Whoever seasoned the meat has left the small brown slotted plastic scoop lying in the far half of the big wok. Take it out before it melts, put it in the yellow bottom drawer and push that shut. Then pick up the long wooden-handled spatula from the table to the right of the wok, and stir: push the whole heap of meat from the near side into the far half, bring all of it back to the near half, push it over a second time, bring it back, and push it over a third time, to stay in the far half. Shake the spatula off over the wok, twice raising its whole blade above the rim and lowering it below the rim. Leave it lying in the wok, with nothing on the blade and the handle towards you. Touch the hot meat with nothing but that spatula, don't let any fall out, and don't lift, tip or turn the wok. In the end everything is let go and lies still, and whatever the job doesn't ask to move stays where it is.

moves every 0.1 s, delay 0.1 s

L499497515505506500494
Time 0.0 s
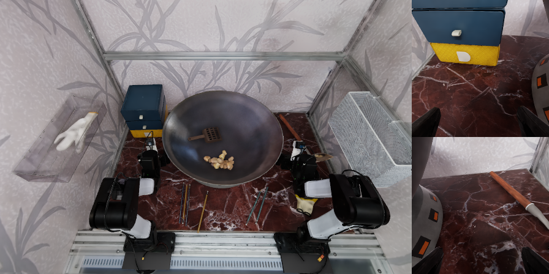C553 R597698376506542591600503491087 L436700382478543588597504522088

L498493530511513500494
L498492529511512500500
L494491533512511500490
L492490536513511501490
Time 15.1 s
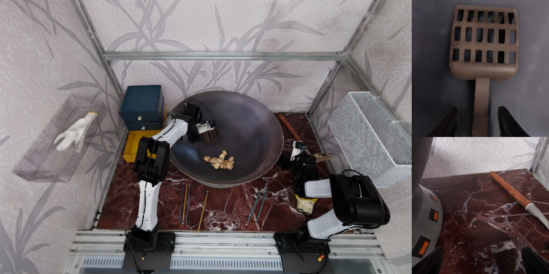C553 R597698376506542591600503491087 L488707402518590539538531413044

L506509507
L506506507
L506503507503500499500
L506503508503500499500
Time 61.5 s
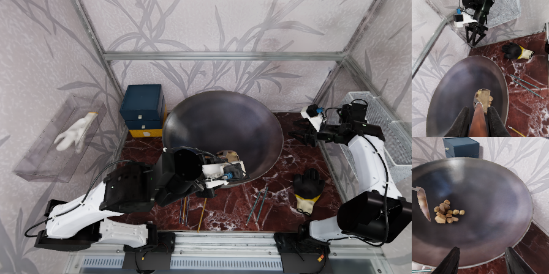C553 R581643366431548554556489582050 L516616311571543556528555421019

R498508494493499506500
R497506495494499505500
R497505496495499503500
R498503497497499502500
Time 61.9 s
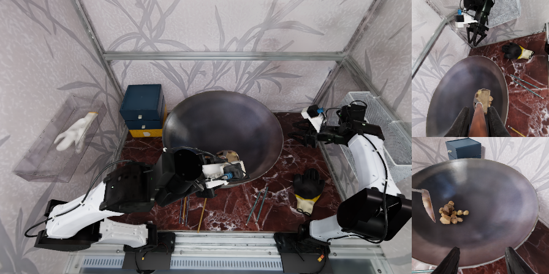C553 R581645365428547551556496583050 L516616311571543556528555421019

R499502499
hold
hold
hold
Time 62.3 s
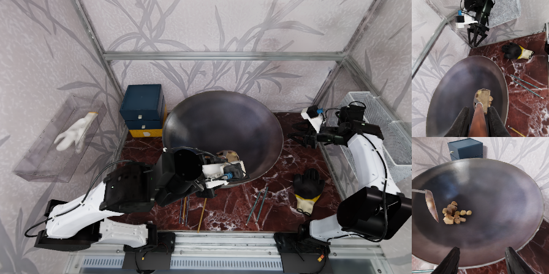C553 R580645365427547550556498583050 L516616311571543555528555421019

L507492505501494505490
L515484510501487510490
L527489510502484509490
L530505508502483508490
L518521506501486509490
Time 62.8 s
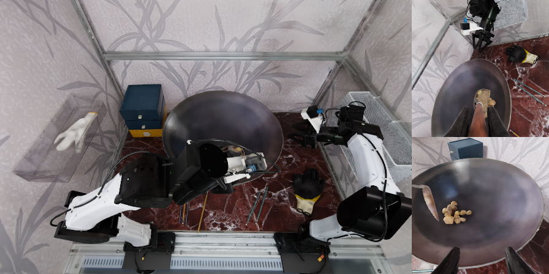C553 R580645365427547550556498583050 L528611311565546561532556424019

L507522495501491507490
L501520485501496504490
L497515485501498503490
L495519486501497503490
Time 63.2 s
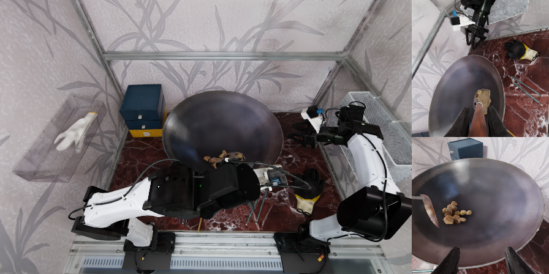C553 R580645365427547550556498583050 L532617307561549562531557424019

L493519489501494501490
L494521490502494503490
L497520491502496504490
L500523498501497505490
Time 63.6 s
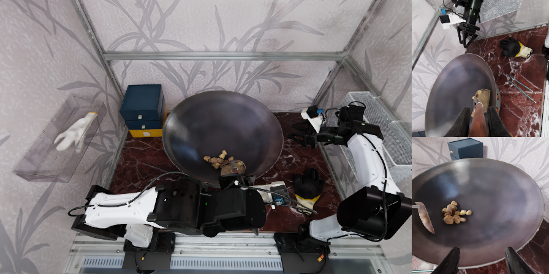C553 R581645365427547550556498583050 L533621301560549563531559425019

L502530502501498505490
L502536506502499505490
L500537508502500503490
L498540512504501502490
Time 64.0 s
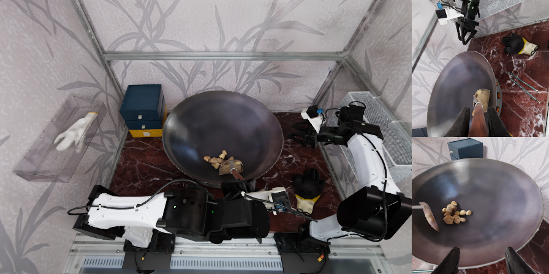C553 R581645365427547550556498583050 L534628302557548567531563429019

L498542515505502501490
L500532511503502501490
L501531513503502501490
L500534516504502501490
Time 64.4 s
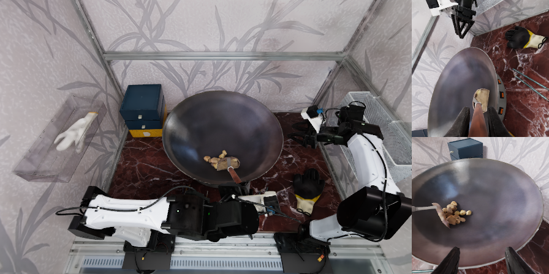C553 R581645365427547550556498583050 L533639307557544570530568433019

L498540520506502502490
L498542522507502503490
L499541523508501504490
L497541523508501505490
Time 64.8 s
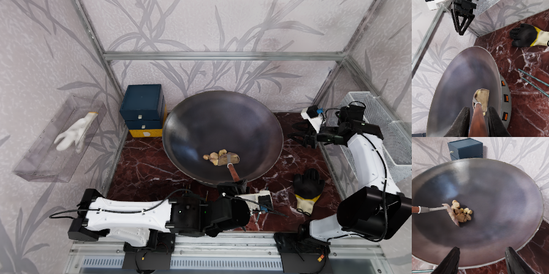C553 R581645365427547550556498583050 L533648314558537573532571438019

L496540523509501506490
L494539524510501507490
L493539527510500508490
L491539529510499510490
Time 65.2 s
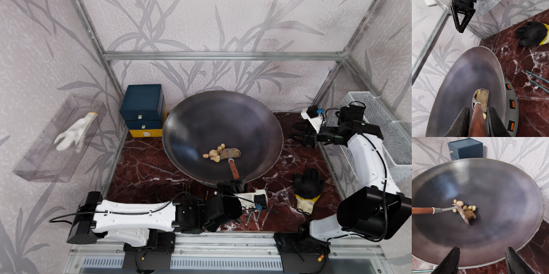C553 R581645365427547550556498583050 L534654318560530574534575443019

L489536532510499510490
L489532534510498510490
L490528536509498510490
L490523537508498509490
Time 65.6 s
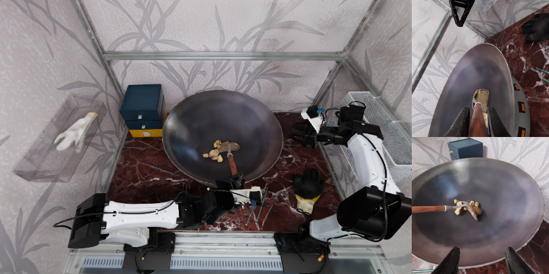C553 R581645365427547550556498583050 L534661327560524576533579449019

L488519535506497509490
L486516533504495509490
L486511526503495509490
L486507522502495509490
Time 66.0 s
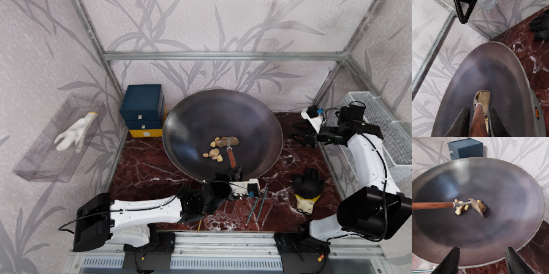C553 R581645365427547550556498583050 L534660334561521576534580451019

L485497517502495510490
L485487514502494511490
L484474508502494511490
L484460502503494509490
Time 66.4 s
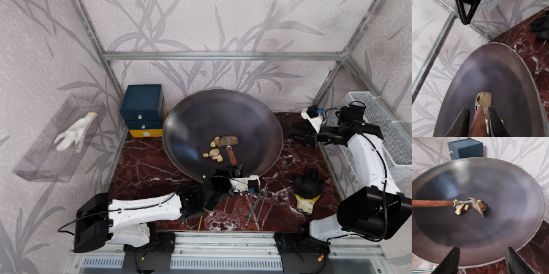C553 R581645365427547550556498583050 L534658335561524576531581450019

L484466501503494506490
L485478502503495505490
L489496501502497505490
L492505501501499506490
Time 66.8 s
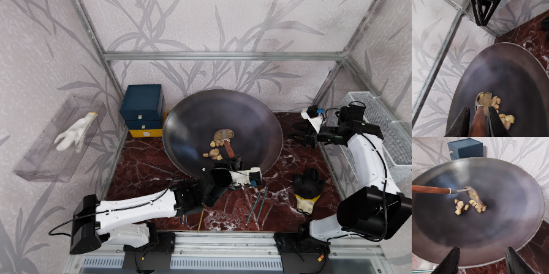C553 R581645365427547550556498583050 L531647336557523579532582453019

L494502500501499505490
L495500500502500503490
L495498500502500502490
L496496500
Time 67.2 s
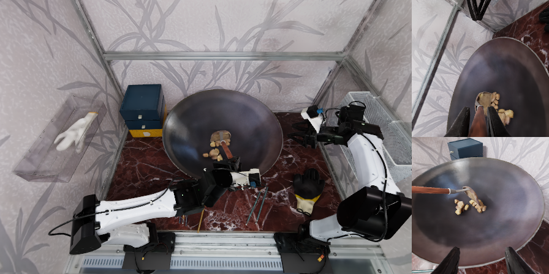C553 R581645365427547550556498583050 L530649336555526579529583453019

L497497500
hold
L499502501
L500503501
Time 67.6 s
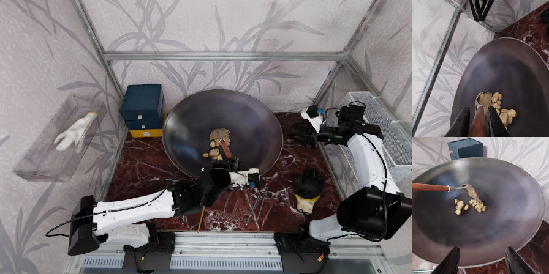C553 R581645365427547550556498583050 L529648336555525580529584454019

L500502501
L500502500
L501503500
L501502500
L501502500
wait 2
L495486484494504500490
L489470468488507501490
L483455456483510500490
L480444449480512498490
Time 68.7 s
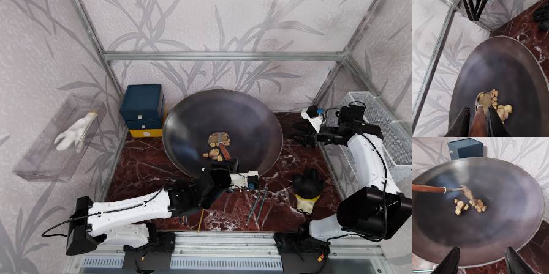C553 R581645365427547550556498583050 L527642330559531575525581447019

L480469452482509500490
L483501456483506505490
L489532466487503508490
L492541478490499508490
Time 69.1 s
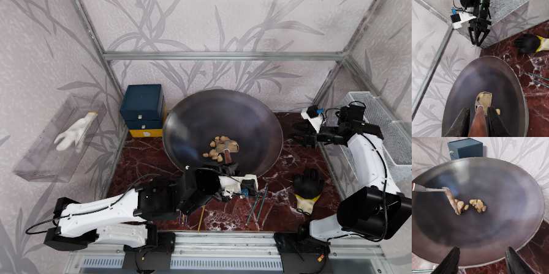C553 R581645365427547550556498583050 L524632313569538562521571433019

L493535488495496506490
L493528492498495505490
L495521498500496503490
L497521502501497502490
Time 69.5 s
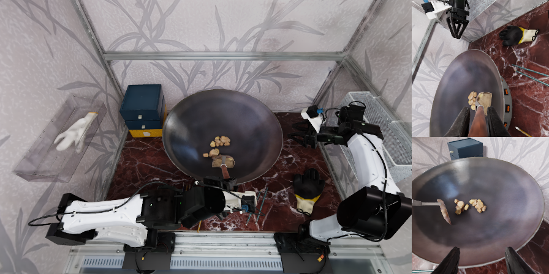C553 R581645365427547550556498583050 L523641309566543561517571432019

L498524507502498502490
L500526509503500501490
L501530512505500501490
L501533516505501500490
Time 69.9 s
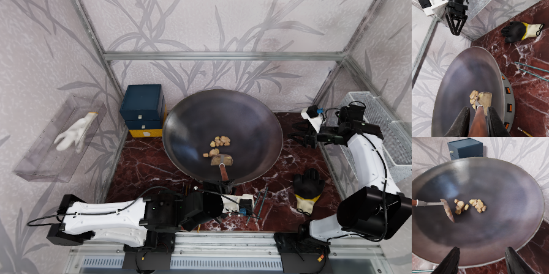C553 R581645365427547550556498583050 L523646311565540564518574436019

L501533518506501500490
L502531519506501500490
L502528518506501500490
L502527520507501500490
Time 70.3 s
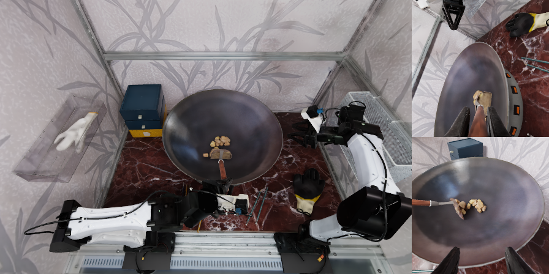C553 R581645365427547550556498583050 L522655317566534567518580443019

L502525521506501500490
L501523523507501501490
L501520526506501501490
L502518527506501502490
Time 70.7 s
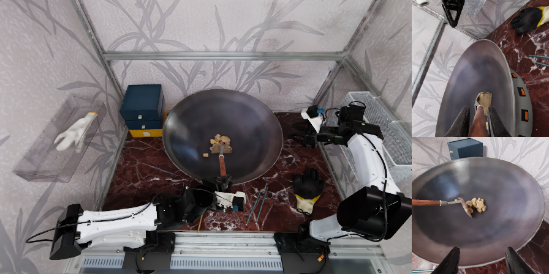C553 R581645365427547550556498583050 L523661324567527569520583448019

L502516531505500503490
L501516533505499504490
L497515533503497505490
L495513532502496506490
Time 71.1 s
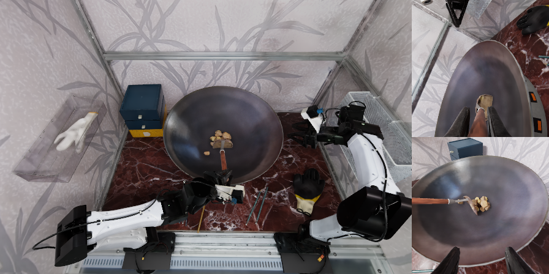C553 R581645365427547550556498583050 L524662331569522569522584451019

L494506525501496506490
L495500521501496506490
L495487514501496505490
L495476511501496505490
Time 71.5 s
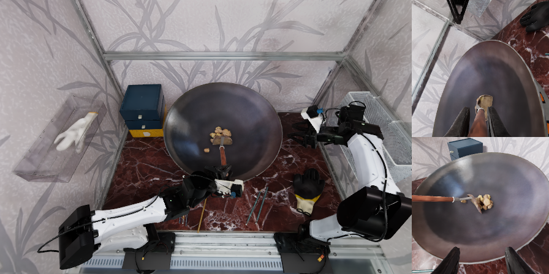C553 R581645365427547550556498583050 L524662335570522568521584451019

L495462505502495505490
L494449500502495503490
L493456500503495501490
L492468502504495500490
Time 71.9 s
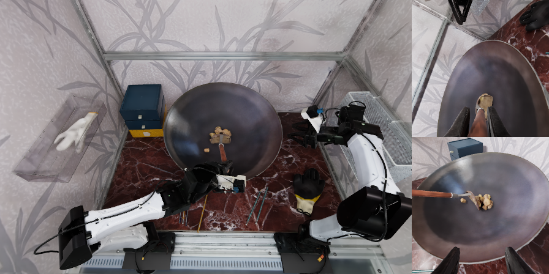C553 R581645365427547550556498583050 L524655336568526569518585450019

L494485503503496501490
L498495501
L500494500
L502491499
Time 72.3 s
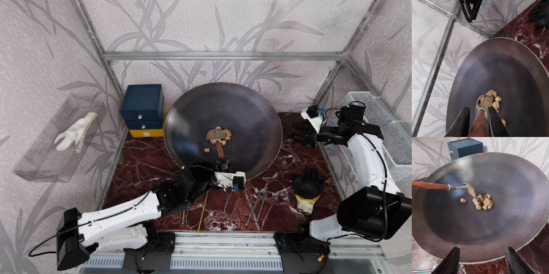C553 R581645365427547550556498583050 L522651336564526572519586452019

L502489500
L502489500
L502493500
L501499500
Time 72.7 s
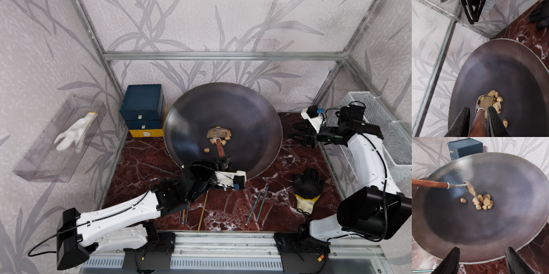C553 R581645365427547550556498583050 L522648336565524572520586453019

hold
L501502501
L500502501
hold
hold
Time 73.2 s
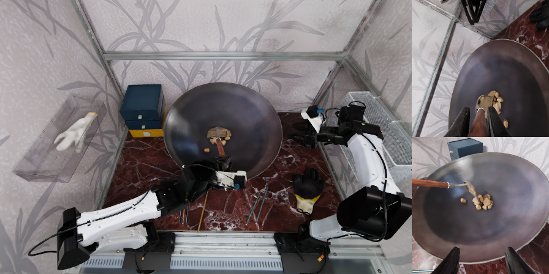C553 R581645365427547550556498583050 L522648336565524572520586453019

hold
L490495490497505502490
L481490479494510504490
L476486473493512505490
L471481470492513505490
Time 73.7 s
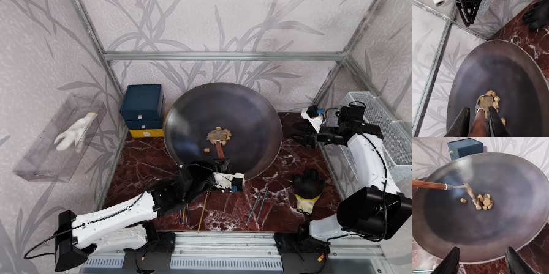C553 R581645365427547550556498583050 L520647333568528568515585450019

L470486468491515507490
L473497469490515510490
L476513468490513510490
L479525466490511510490
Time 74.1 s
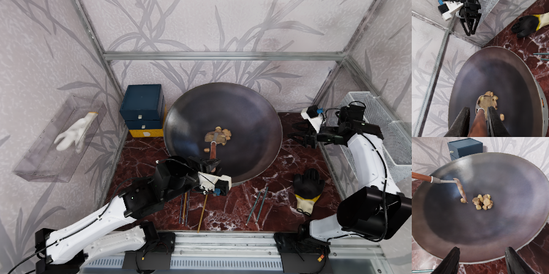C553 R581645365427547550556498583050 L511638325574532559508583445019

L484535471491508508490
L487540478494504506490
L493543484495503506490
L496540488496502506490
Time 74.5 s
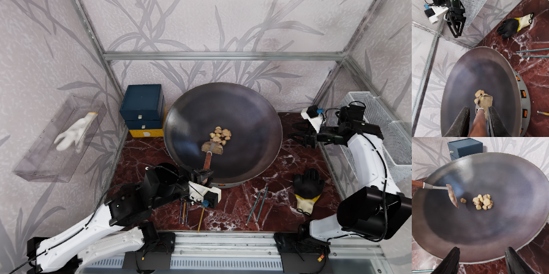C553 R581645365427547550556498583050 L505646316576539551498580441019

L497531495499501504490
L498527500502501502490
L500523505504501500490
L502524509505502499490
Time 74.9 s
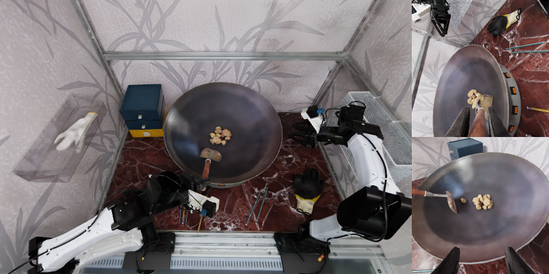C553 R581645365427547550556498583050 L504654314576541550494581442019

L503525516507502498490
L504526519508503496490
L506523523508503496490
L508518524508504495490
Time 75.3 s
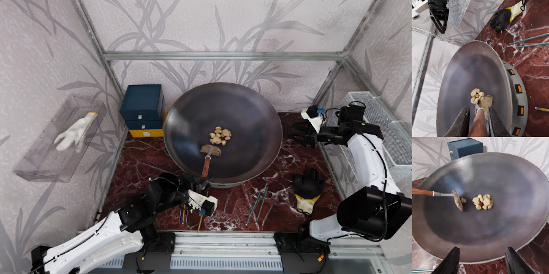C553 R581645365427547550556498583050 L504660320577536553496585448019

L510514525507504495490
L510512526507504495490
L512505528505504496490
L512500532504503496490
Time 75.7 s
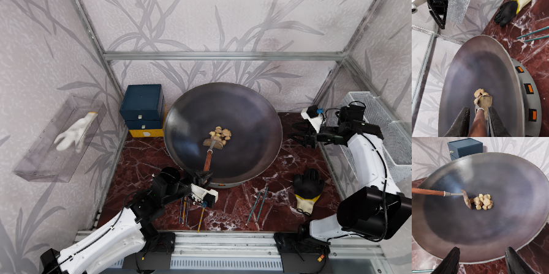C553 R581645365427547550556498583050 L506665330578531554498588453019

L511496536503502498490
L510493538
L507494535502500500490
L504496531
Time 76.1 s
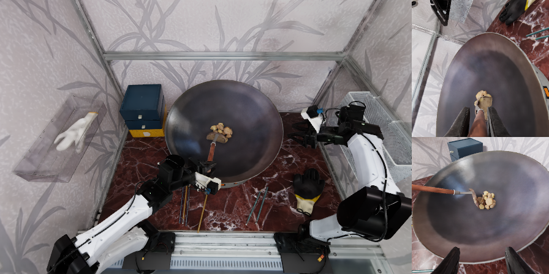C553 R581645365427547550556498583050 L510664339580530553499588452019

L502494522
L500493516
L500483509502498501490
L500474504503498501490
